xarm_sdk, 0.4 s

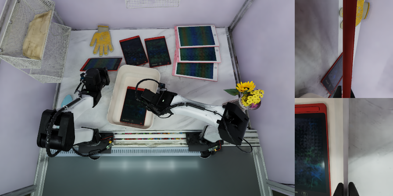R 169 -32 82, 22 11 -97, -17 -97 -15, 5. L 386 252 107, 87 -9 -49, 49 6 87, 5. Camera -45 4 911, 30 1 -95, -1 -100 -1
right.set_servo_cartesian([169.1, -31.7, 82.1, -171.2, -11.4, -11.8])
right.set_gripper_position(42)
left.set_servo_cartesian([386.0, 252.2, 106.6, 119.2, 5.6, 87.4])
left.set_gripper_position(43)

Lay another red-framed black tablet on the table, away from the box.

right.set_servo_cartesian([175.0, -36.7, 67.1, -172.4, -11.1, -15.1])
right.set_gripper_position(5)
left.set_servo_cartesian([395.2, 296.3, 85.8, 113.5, 0.2, 98.7])
left.set_gripper_position(0)
